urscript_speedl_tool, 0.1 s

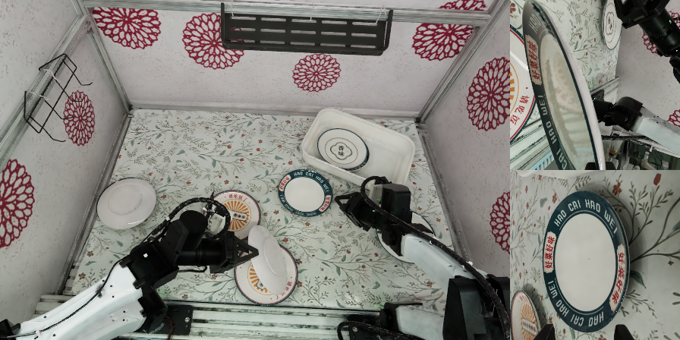R 271 809 426, -48 60 64, 62 75 -24, 34. L 4 715 243, 90 43 13, 42 -91 6, 4. Camera 900, 1 83 56, 100 -2 0

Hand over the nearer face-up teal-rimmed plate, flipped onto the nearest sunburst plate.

speedl(in_tool([0.012, 0.020, 0.017, 0.03, -0.15, 0.35]), a=5) # right
rq_move(164) # right
speedl(in_tool([0.000, 0.000, 0.000, 0.00, 0.00, 0.00]), a=5) # left
rq_move(255) # left
